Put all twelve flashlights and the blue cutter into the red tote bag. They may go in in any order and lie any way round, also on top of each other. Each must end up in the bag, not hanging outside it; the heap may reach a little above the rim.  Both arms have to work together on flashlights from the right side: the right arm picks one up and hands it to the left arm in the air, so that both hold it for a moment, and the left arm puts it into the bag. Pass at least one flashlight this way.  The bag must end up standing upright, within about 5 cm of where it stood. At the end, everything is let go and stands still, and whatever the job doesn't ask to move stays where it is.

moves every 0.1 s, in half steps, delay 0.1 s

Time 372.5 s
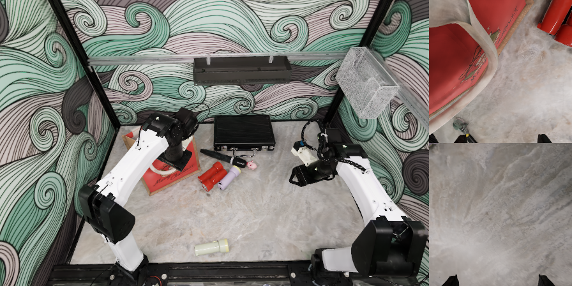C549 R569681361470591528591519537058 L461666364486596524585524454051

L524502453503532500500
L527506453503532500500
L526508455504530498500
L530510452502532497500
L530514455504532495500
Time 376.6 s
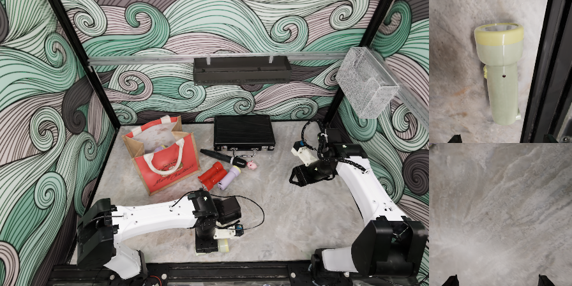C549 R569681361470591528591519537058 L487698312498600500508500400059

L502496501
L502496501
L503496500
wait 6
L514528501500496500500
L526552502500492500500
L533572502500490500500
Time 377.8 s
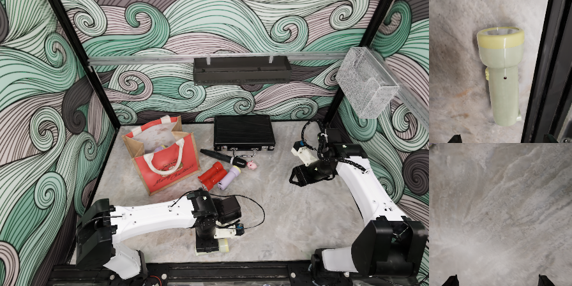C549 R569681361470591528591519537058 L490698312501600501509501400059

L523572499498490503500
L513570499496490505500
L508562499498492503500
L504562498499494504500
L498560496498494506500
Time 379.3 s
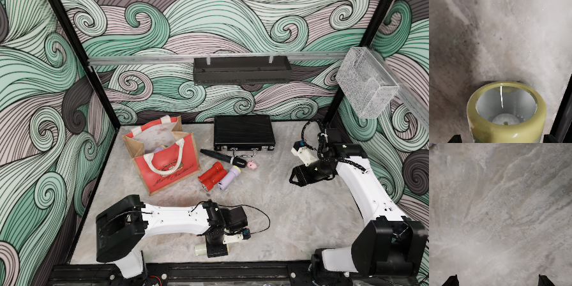C549 R569681361470591528591519537058 L496715313503600502513502401059

L483526493496498509500
L483526493496498509500
L483526493496498509500
L485522494497498508500
L488514496498498506500
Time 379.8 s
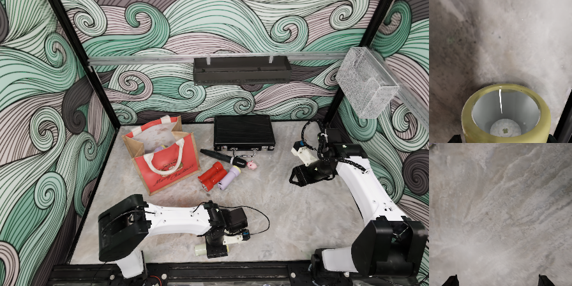C549 R569681361470591528591519537058 L494718313500600501513501401059

L496504499
hold
hold
L500500500500500500460
L500500500500500500460
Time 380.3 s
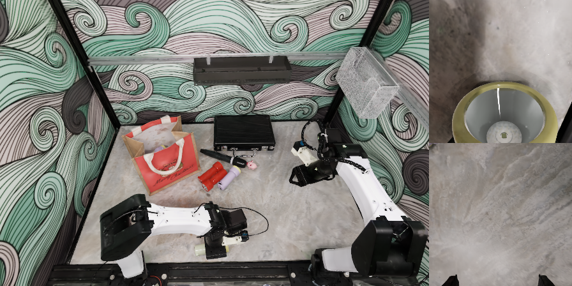C549 R569681361470591528591519537058 L493718313499600501514501401042

L500500500500500500476
L500500500500500500484
L500500500500500500484
L500500500500500500484
L500464500
L500428500
L496384512503488500490
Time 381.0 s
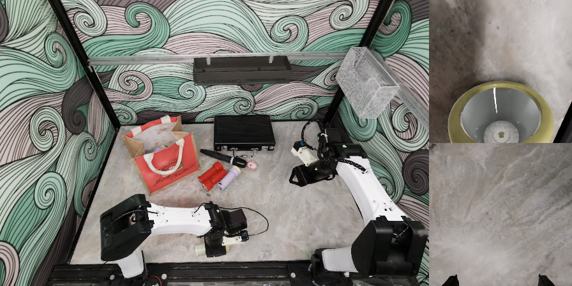C549 R569681361470591528591519537058 L494715313498600500514500401034

L491350526507478498490
L474346538510464500490
L453360547510454503490
L439386549511448508490
L436400550510448510490
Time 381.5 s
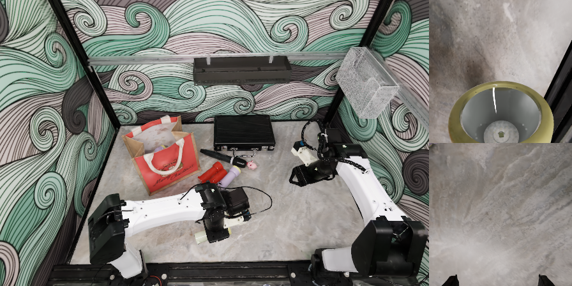C549 R569681361470591528591519537058 L493692320501600505534505406034

L442406552512446507490
L445408554515446503490
L445412554517446500490
L445416554517446500490
L447420555518446499490
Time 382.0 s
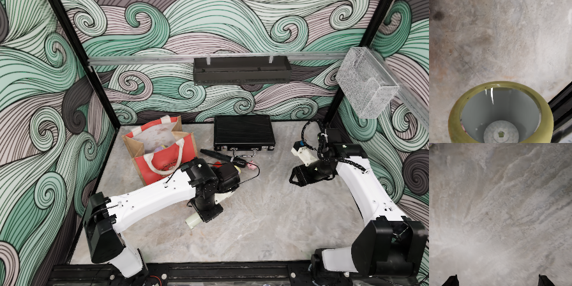C549 R569681361470591528591519537058 L486678332496599511563511423034

L447422558520446497490
L447428558521446495490
L447434558521448495490
L450440558519448494490
L453442557519448494490
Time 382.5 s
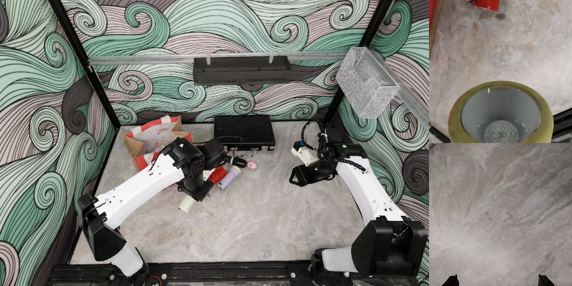C549 R569681361470591528591519537058 L477666344495598520585515450034

L456448560520448493490
L456452560520448493490
L456454560519448491490
L457454562520446490490
L458456561520446490490
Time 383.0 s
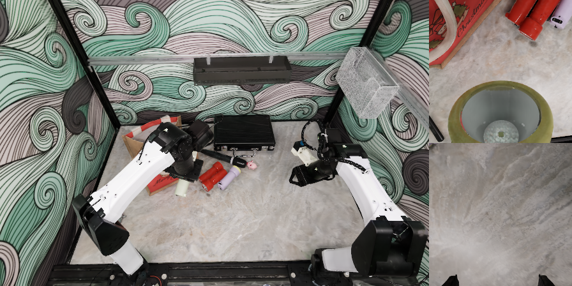C549 R569681361470591528591519537058 L470659355493596527598512482034

L459458559520448490490
L460458558521448488490
L459458559521448488490
L459458559522446487490
L460460558521448488490
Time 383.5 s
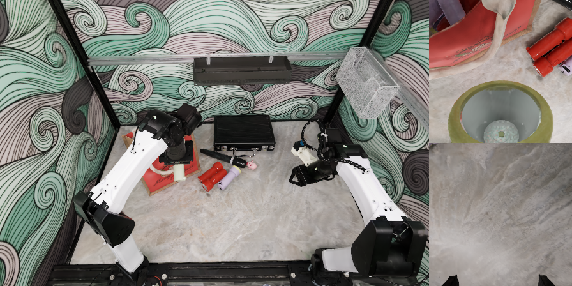C549 R569681361470591528591519537058 L463653368491593534598503519034

L469470542517462490490
L474472535516466492490
L475474531515470493490
L477472535518472493490
L476474532516474495490
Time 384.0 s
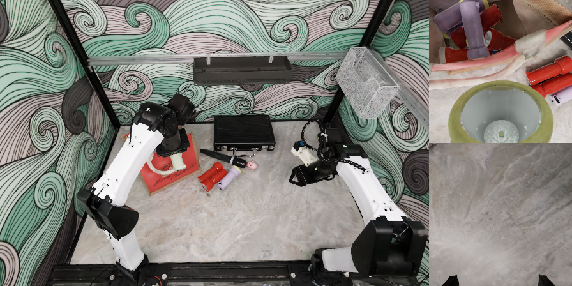C549 R569681361470591528591519537058 L460650373489592537593497536034

L478476526514480495490
L483474527515482496490
L483476527514484498490
L483476527514484498490
L483474527515484496490
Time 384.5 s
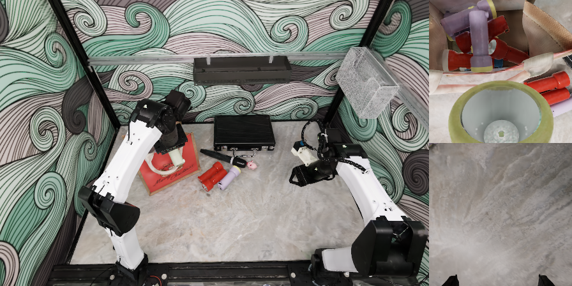C549 R569681361470591528591519537058 L458649377488592539589493545034

L482476524512486497490
L486476519511490498490
L489480515510492500490
L490484510509494502490
L490484507509496502490
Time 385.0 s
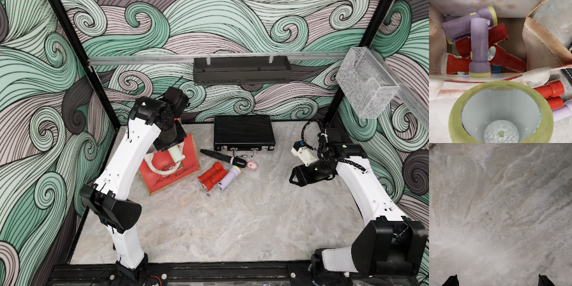C549 R569681361470591528591519537058 L457648379488591540587490549034

L490484507509496502490
L492484507509498502490
L492484507507498500490
L496486505507498500490
L498488503
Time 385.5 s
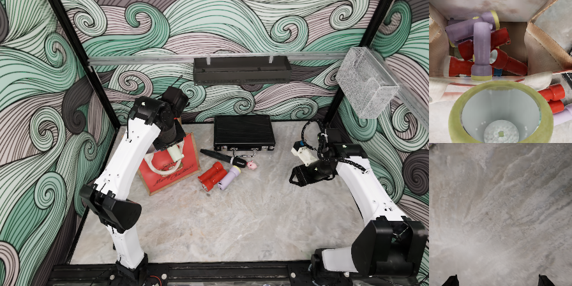C549 R569681361470591528591519537058 L456647380486590542586490550034

L500496500
hold
hold
L501498496
L501498496
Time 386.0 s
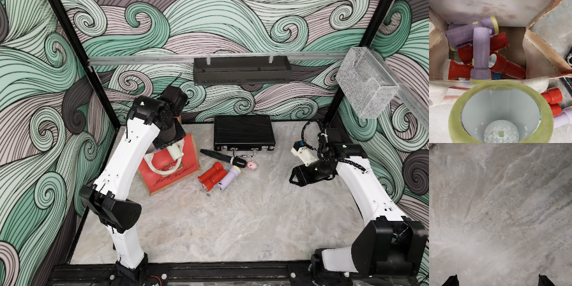C549 R569681361470591528591519537058 L456646380486589543586489550034

L501498496
L501498496
hold
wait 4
L483500523501504498490
L467496548504508498490
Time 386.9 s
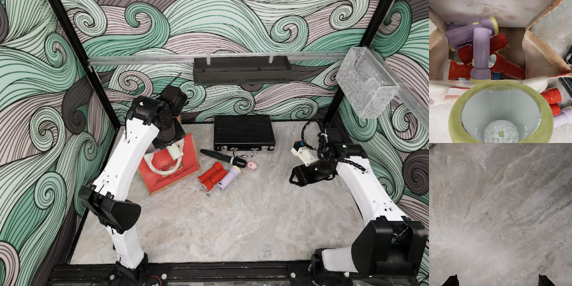C549 R569681361470591528591519537058 L454646381486589544586489551034

L456492570507512498490
L459496586511516495490
L470508595509522494490
L478522598508524496490
L483536597509526494490
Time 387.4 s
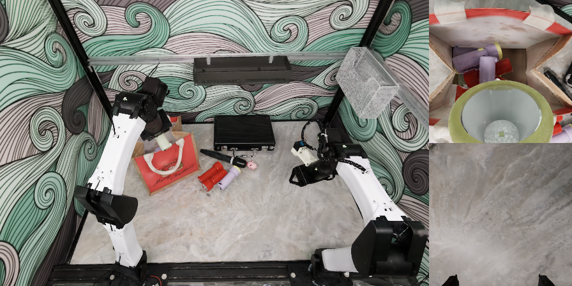C549 R569681361470591528591519537058 L443645392488587548586485548034

L487546595512528494490
L491554590515528493490
L501564580515526493490
L510566571519526491490
L517558562523524489490
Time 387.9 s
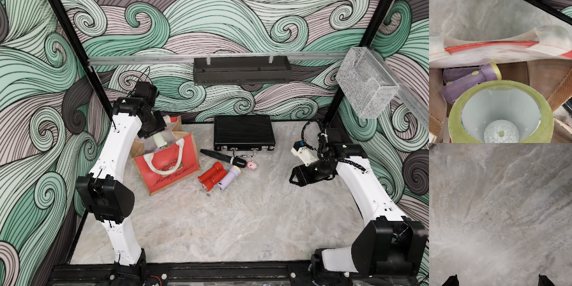C549 R569681361470591528591519537058 L438660403494587549591484539034

L524550552524522488490
L530542547527518487490
L534542542524518488490
L536548529518516486490
L535548520513516485490
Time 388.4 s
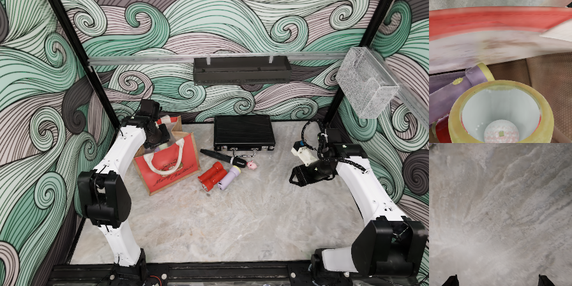C549 R569681361470591528591519537058 L441677406502586551592479532034

L533542512509514484490
L529524511511512485490
L529522511504512488490
L528526508498510489490
L529524514495510489490
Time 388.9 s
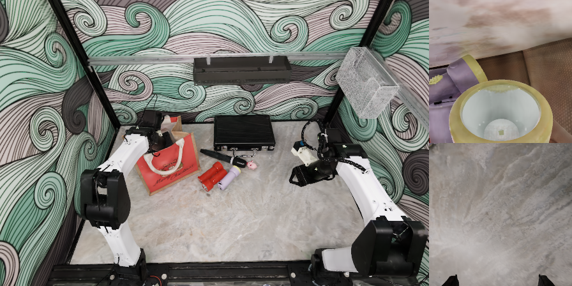C549 R569681361470591528591519537058 L443685405508585551592474529034

L527530515495508489490
L527536515493508490490
L527534515493506490490
L527530515493506490490
L527528515494506491490
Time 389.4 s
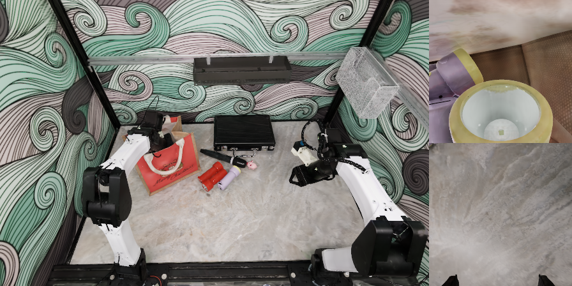C549 R569681361470591528591519537058 L445689405511587548592473529034

L527526515494506491490
L524522515496506492490
L520520517496504492490
L517518515498504493490
L514516515496504495490
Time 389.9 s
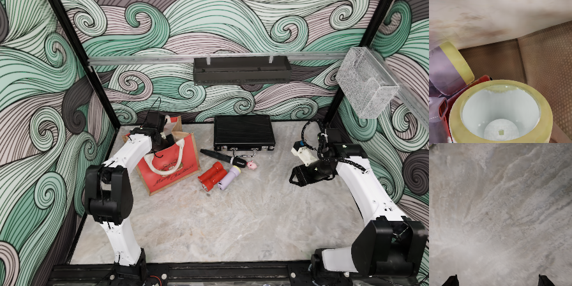C549 R569681361470591528591519537058 L447690405513588546591471528034

L512516514498504496490
L512514514498504496490
L510514510
L505510506
L502506504
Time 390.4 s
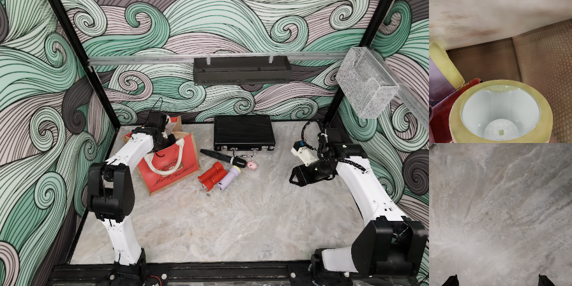C549 R569681361470591528591519537058 L449692407516588545591469527034

hold
hold
hold
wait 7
L497500500500500500518
L497500500500500500518
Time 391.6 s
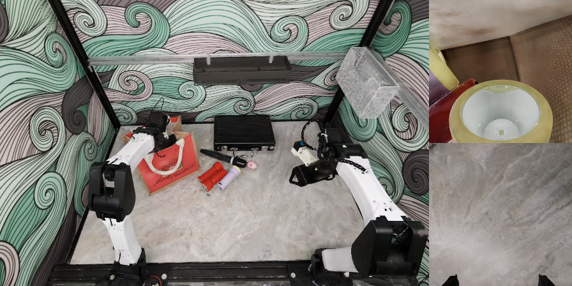C549 R569681361470591528591519537058 L450692407516588545591469526036

L497500500500500500515
hold
hold
hold
L482454501514498505500
L463408503528494513500
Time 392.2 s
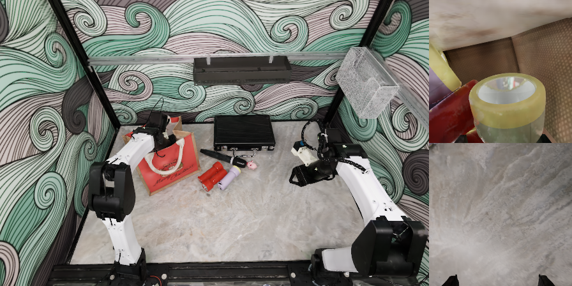C549 R569681361470591528591519537058 L449692407515588546592470526051

L453364510530492517500
L450328518530488520500
L466362512521492515500
L469380475507500518500
L464400437490506520500
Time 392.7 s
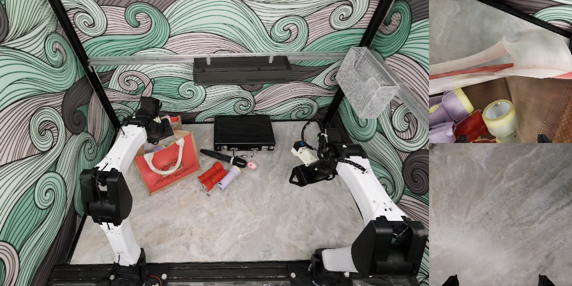C549 R569681361470591528591519537058 L443668413506579561593473525051

L490388419483518527500
L518374411482528534500
L551420411477534535500
L571480413467538535500
L560530425460532530500
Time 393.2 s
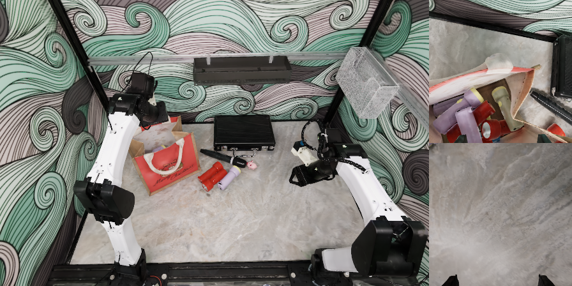C549 R569681361470591528591519537058 L448642404503578562599488510051

L556546434462528529500
L558538438467530528500
L553526445475526524500
L561528451479530522500
L561540453477530521500
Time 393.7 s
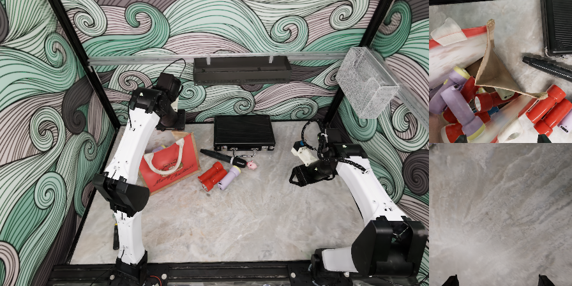C549 R569681361470591528591519537058 L463647397503587549600502491051

L557542460479528522500
L558552465477530521500
L555560469479530519500
L550560472479528519500
L547570477477530518496
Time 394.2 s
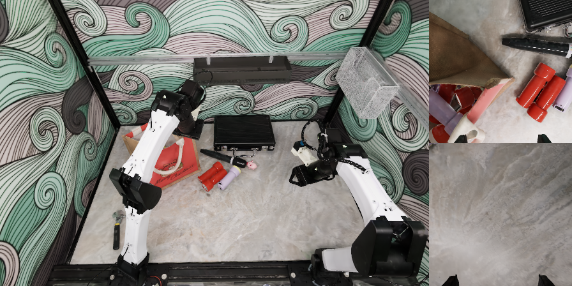C549 R569681361470591528591519537058 L477657393502592539594511469051

L545580483475532517500
L536578484475530514500
L533582485473530513500
L535588483473532510500
L535594483471532509500
